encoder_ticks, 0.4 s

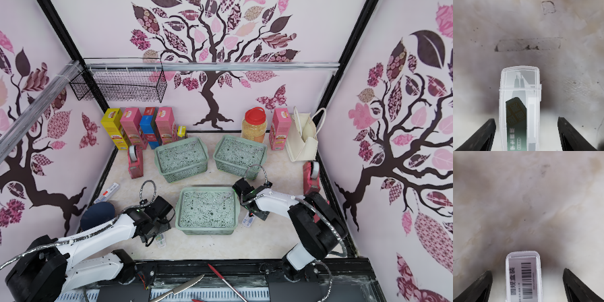R joints 35 91 43 -33 23 70, 256 -204 26, 34 -23 -91, -60 -80 -2, 76. L joints -39 67 27 -43 -12 -65, 162 228 29, 25 10 -96, 47 -88 3, 66. Camera -128 -59 891, 64 -1 -77, -1 -100 0
2444,3078,2533,1671,2309,2842,76,1602,2806,2358,1559,1908,1310,66

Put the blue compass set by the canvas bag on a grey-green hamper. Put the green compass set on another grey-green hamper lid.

2444,3090,2517,1680,2307,2836,76,1608,2820,2336,1578,1907,1322,66
